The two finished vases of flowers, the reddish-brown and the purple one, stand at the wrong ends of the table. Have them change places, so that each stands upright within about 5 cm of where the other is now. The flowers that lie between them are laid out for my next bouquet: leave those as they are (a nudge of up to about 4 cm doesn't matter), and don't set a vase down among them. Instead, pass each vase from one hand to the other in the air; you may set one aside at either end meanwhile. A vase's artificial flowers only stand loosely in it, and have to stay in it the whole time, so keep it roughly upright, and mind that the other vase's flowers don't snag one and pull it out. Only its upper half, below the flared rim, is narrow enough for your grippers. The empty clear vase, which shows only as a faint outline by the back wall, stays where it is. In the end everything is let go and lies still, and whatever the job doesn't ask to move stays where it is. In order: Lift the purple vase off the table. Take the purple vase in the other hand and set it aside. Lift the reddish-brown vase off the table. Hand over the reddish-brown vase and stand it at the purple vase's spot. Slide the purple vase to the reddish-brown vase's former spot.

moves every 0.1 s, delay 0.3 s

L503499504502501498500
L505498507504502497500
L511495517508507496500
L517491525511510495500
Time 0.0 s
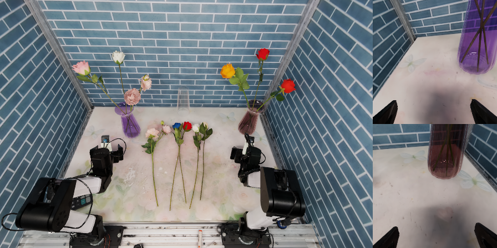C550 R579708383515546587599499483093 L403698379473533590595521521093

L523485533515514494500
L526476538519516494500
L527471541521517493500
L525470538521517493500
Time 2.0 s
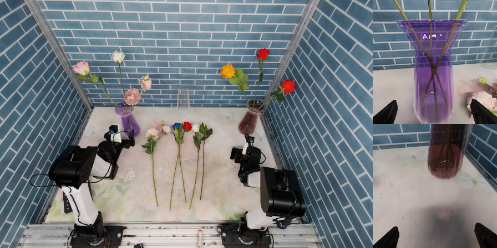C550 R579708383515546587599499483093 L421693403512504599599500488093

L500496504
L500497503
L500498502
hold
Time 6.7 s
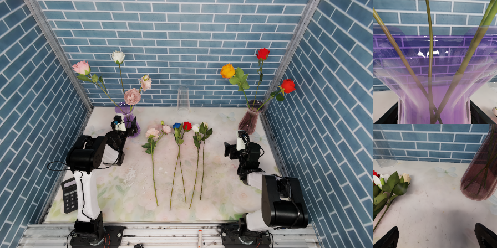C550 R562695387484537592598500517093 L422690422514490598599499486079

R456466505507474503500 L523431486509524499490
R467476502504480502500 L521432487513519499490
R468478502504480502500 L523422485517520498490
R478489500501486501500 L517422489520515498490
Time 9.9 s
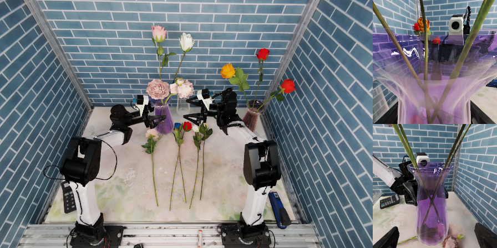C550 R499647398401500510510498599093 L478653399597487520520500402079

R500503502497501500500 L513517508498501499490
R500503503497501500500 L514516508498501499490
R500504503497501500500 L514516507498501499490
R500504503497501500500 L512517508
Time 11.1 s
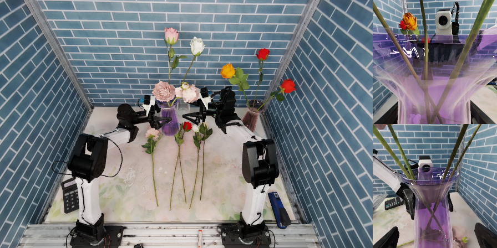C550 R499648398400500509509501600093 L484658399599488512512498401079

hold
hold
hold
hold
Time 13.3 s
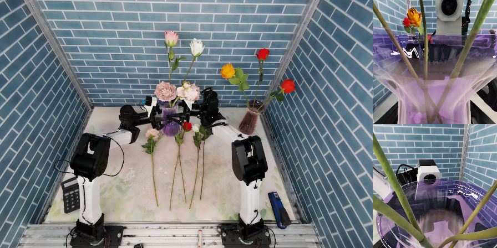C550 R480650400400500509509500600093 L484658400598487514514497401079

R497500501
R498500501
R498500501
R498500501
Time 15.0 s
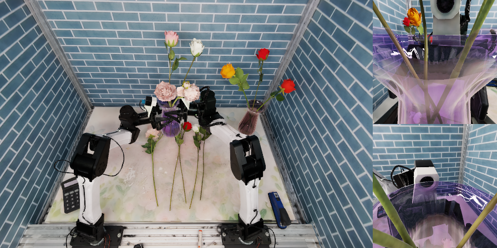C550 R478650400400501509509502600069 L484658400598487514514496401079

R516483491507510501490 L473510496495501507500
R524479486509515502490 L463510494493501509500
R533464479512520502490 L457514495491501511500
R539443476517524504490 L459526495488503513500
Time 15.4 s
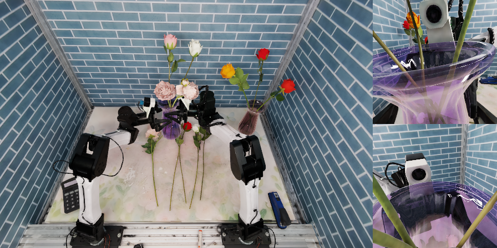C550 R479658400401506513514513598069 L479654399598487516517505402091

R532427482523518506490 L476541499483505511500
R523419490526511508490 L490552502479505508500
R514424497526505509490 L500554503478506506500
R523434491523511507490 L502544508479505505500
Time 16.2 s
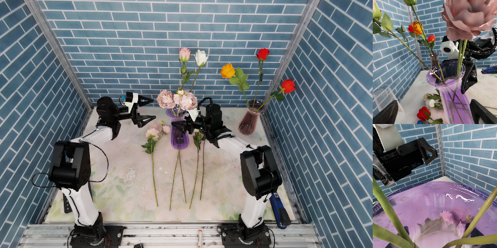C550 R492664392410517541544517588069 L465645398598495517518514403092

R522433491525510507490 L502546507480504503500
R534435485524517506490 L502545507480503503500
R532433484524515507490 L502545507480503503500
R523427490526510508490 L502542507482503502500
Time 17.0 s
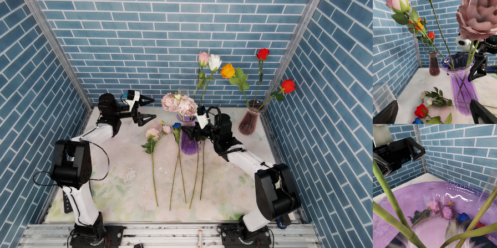C550 R501662389421519558560513579069 L466652400599498515515505401092

R523429492525510507490 L500502499
R513428498526505508490
R523434494525511507490
R535437490525518506490
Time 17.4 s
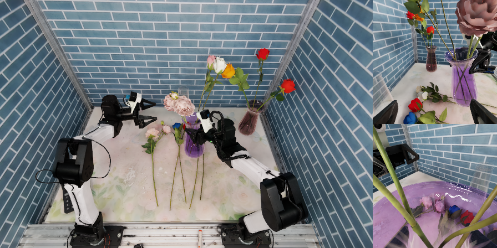C550 R508663386429521567570511570069 L466655400599500514514499401092

R533435490525516506490
R524431494525511507490
R513429499526506508490
R523435496525511507490
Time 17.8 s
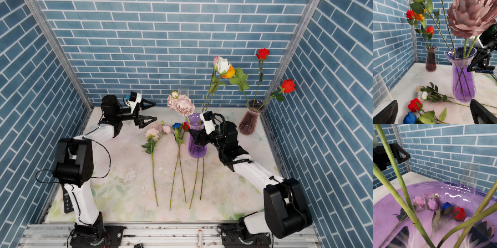C550 R515665384438523575578508561069 L466655400599500514514498401092

R536438492525518506490
R548441490526524506490
R539436494526520506490
R527432498526513507490
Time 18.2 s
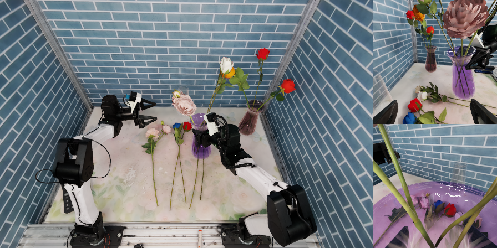C550 R519666384445524580583507555069 L466655400599500514514498401092

R530434499526515507490
R524435498526512507490
R535438496526517506490
R543439497527521506490
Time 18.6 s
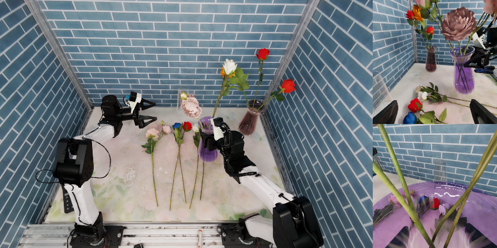C550 R528668382460525588591503541069 L466655400599500514514498401092

R537436497527518506490
R527432499527513507490
R514427500528507507490
R508426500528504508490
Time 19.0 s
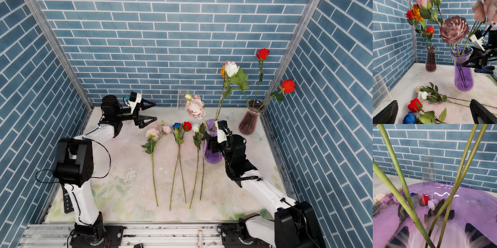C550 R536671381474526593596500527069 L466655400599500514514498401092

R507427499528503508490
R506426499528502508490
R506429499527502508490
R519441499525509506490
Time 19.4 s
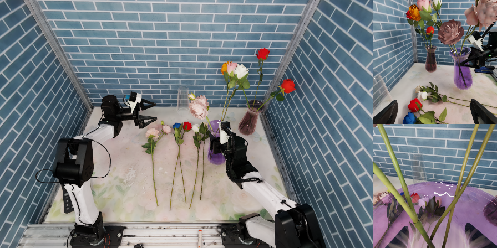C550 R538671381478526594597498523069 L466655400599500514514498401092

R532458500521517504490
R530469501517516503490
R537478500514519503490
R541478500514521502490
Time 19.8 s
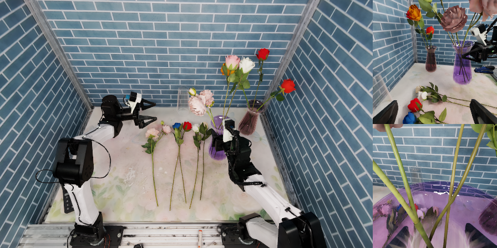C550 R543662380486514598599498515069 L466655400599500514514498401092

R534473499515518503490
R538471499516520503490
R541471499517521502490
R535470499518518503490
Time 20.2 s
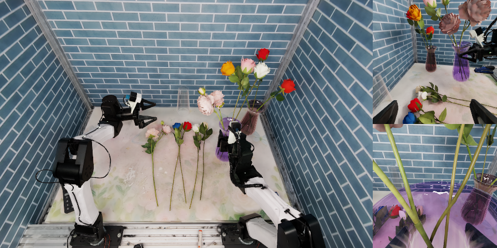C550 R554667380504516599600495496069 L466655400599500514514498401092

R540473499517520502490
R542476500516521502490
R536477501515518501490
R539480501514519501490
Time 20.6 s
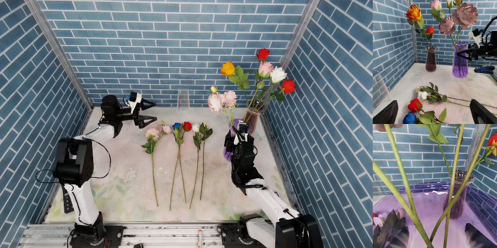C550 R565667379523513597597495478069 L466655400599500514514498401092

R541482500513520501490
R536482500513518501490
R540483500513520500490
R542483500514520500490
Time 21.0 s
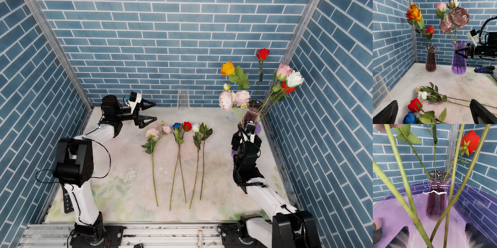C550 R577668379541511591591494460069 L466655400599500514514498401092

R537481501514518500490
R539482500514520499490
R539483501515521499490
R532480502515518499490
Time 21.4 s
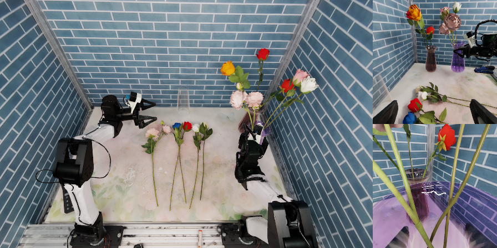C550 R588671378556512582583492445069 L466655400599500514514498401092

R533483502515519498490
R530482502516519498490
R528482503517519498490
R523486502516517498490
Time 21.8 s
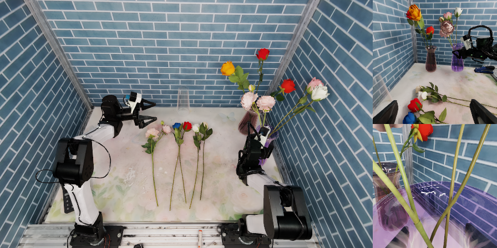C550 R597677377569512571572489431069 L466655400599500514514498401092

R517487500516515498490
R513488500515513498490
R511488500514511498490
R509487501513509498490
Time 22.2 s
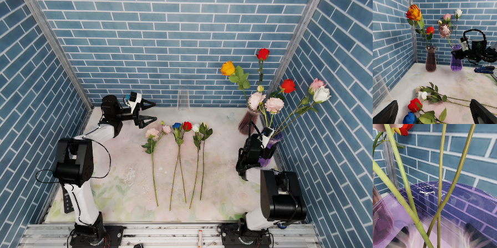C550 R604681378581509559559490420069 L466655400599500514514498401092

R507484501513507498490
R505486502512506498490
R504489502511505498490
R504493502510505499490
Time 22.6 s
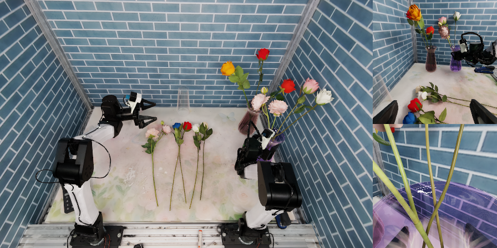C550 R606682378585506553553492416069 L466655400599500514514498401092

R503494502509505499490
R502493502508504499490
R501493503507503499490
R500493503506501499490
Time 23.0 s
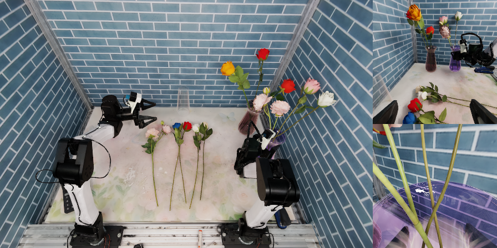C550 R607682377587504549550494413069 L466655400599500514514498401092

R499493503506501499490
R499493503506500499490
R499493503506500499490
R499493503505500499490
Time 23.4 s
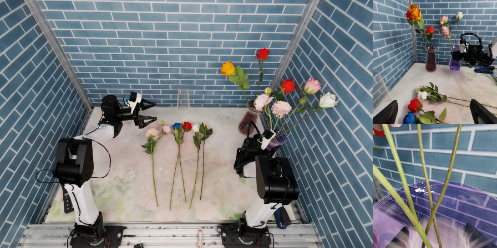C550 R608682377588504548548495412069 L466655400599500514514498401092

R499493503505500499490
R500493502504500499490
R500495501
R500497500
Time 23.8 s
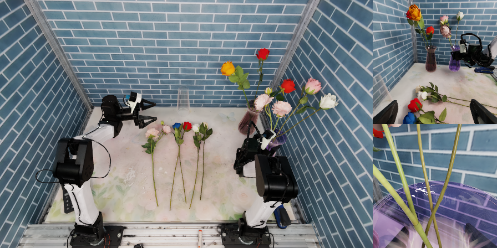C550 R608682377588502547547497412069 L466655400599500514514498401092

hold
hold
hold
hold
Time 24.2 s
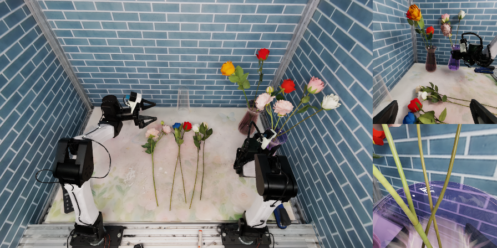C550 R608680378588500547547500412069 L466655400599500514514498401092

R500503501499499500525
R500505501499499500525
R498507500499500500522
R496522497492500501500
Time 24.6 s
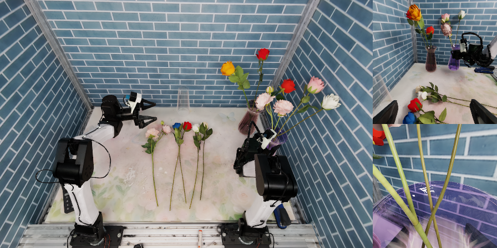C550 R608679378588498547547503412080 L466655400599500514514498401092

R492529493487500501500
R488529490487500501500
R478529485487500501500
R471529479486500501500
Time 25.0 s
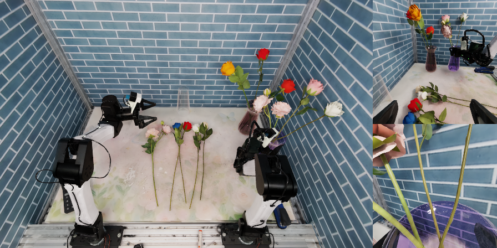C550 R608675378588494546547509412092 L466655400599500514514498401092

R466529475485500500500
R466527472485501500500
R468530478484502499500
R470532485483502498500
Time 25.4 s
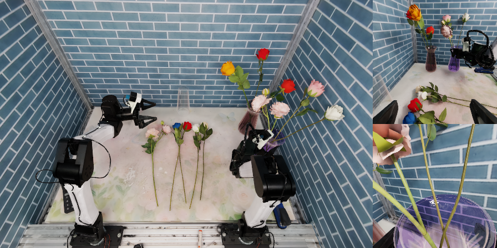C550 R599675376587494548549512413092 L466655400599500514514498401092

R477536501482502497500
R483541514481501496500
R489542526481500495500
R491541531481498495500
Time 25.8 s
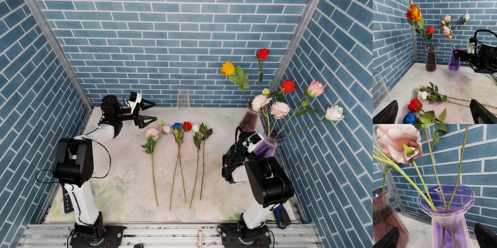C550 R587676373586495550550516415092 L466655400599500514514498401092

R493538533482496495500
R493538535482494495500
R494538538481491494500
R497539540480489494500
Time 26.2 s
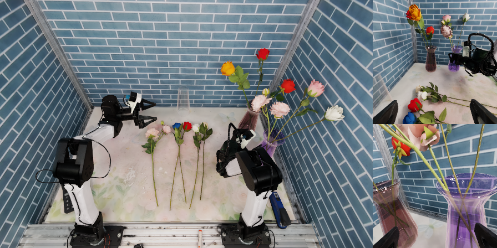C550 R584680383587495550550516415092 L466655400599500514514498401092

R501539541479487494500
R502539540479486494500
R500541530478488494500
R499544527478488495500
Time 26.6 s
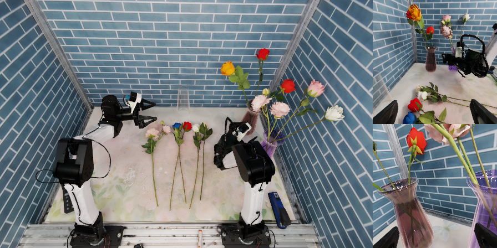C550 R582679395582493556556517419092 L466655400599500514514498401092

R498545524478489495500
R500545523479490496500
R501545520479491496500
R500546516479493497500
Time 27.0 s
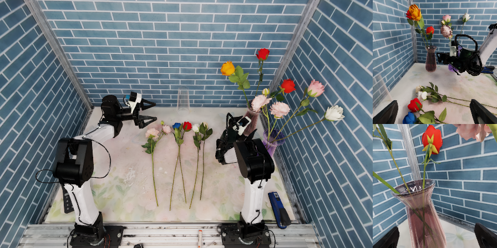C550 R582679404576490564564515425092 L466655400599500514514498401092

R500547513479494497500
R500548512479494497500
R501549511479494497500
R502549511479495497500
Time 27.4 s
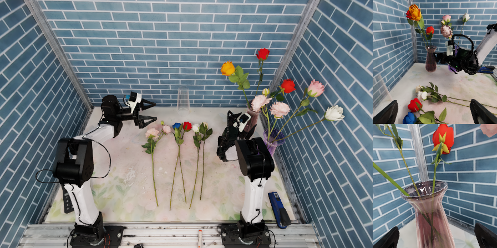C550 R582678410572489569569514429092 L466655400599500514514498401092

R502548511479495498500
R501548508480496498500
R501549505480497498500
R501550503480498498500
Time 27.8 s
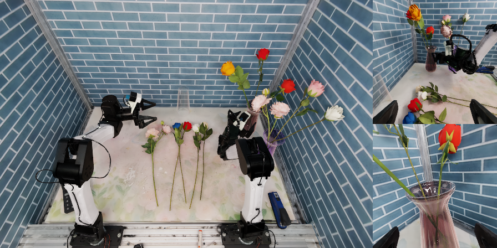C550 R583678412570489571572513432092 L466655400599500514514498401092

R501549502480499498500
R502547501480499498500
R502546501480499499500
R502544500481499499500
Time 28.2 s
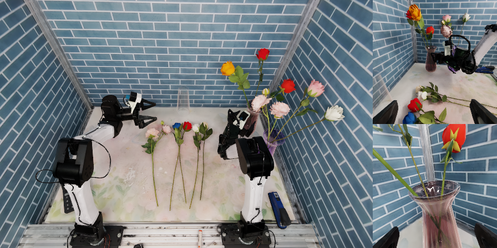C550 R582679413568489572573511433092 L466655400599500514514498401092

R501537499484499499500
R501529498487500499500
R500520498490500499500
R500511499494500499500
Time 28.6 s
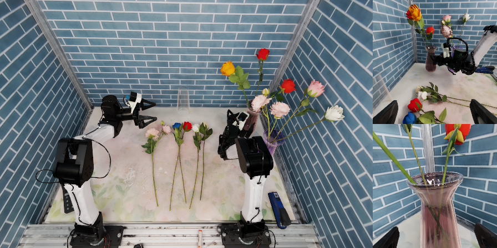C550 R583686414568496574574504432092 L466655400599500514514498401092

R500505499497500500500
hold
hold
R500498500
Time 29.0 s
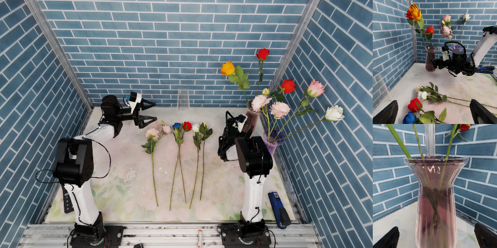C550 R583690414567500574574499433092 L466655400599500514514498401092

R500497500
R500497500
R500497500
R500497500
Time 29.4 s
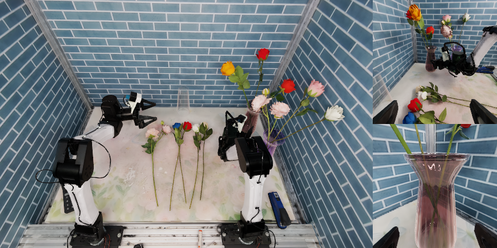C550 R583691414568501574574499432092 L466655400599500514514498401092

R500497500
R500497500
R501497500
R504498503501500499500
R507499506502500498500
R515501515504500497500
R520503523505500495500
R515502521503499495500
R512498519503498495500
R509495518504498495500
R509494521505498495500
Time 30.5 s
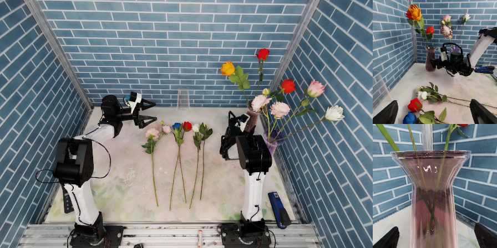C550 R589693418569497572572500431092 L466655400599500514514498401092

R508498516503498495500
R507500513501498496500
R505498512501498496500
R504497513502499496500
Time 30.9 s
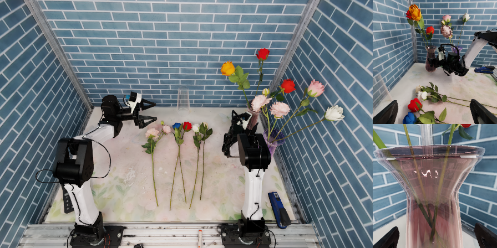C550 R593692422568492572573501431092 L466655400599500514514498401092

R504498512501499496500
R504501510500499496500
R504500509500499497500
R505500510501499497500
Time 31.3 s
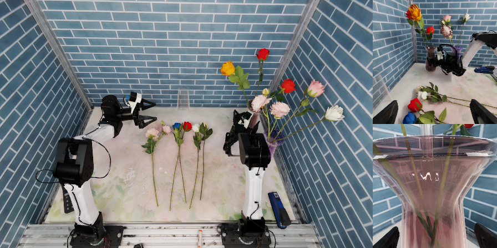C550 R595692425568489572573501432092 L466655400599500514514498401092

R503500508501499497500
R501501506500499497500
R499501504
R498500504
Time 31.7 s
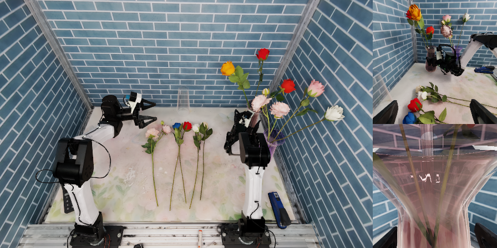C550 R597692426568488572573502432092 L466655400599500514514498401092

R499500504
R499500504
R499501504
R499501503
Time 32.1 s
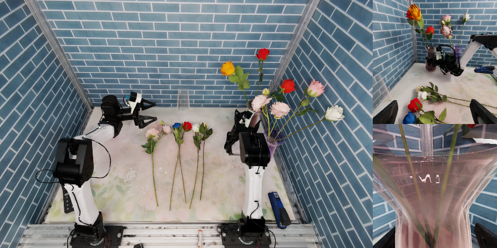C550 R597692427568487572573501432092 L466655400599500514514498401092

hold
hold
R500499500500500500460
R500500500500500500460
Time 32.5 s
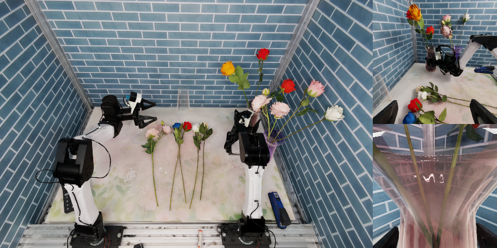C550 R596692428567487573574499432092 L466655400599500514514498401092

R500499500500500500460
R501499499500500501460
R500499499500500501460
R500499499
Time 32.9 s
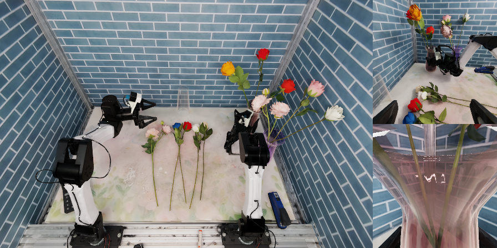C550 R596692428567487573574499432080 L466655400599500514514498401092

R500492500500498500490
R499486500500496500490
R493474500500491500490
R487461500500486500490
R477452500501482500490
R468443501504480501490
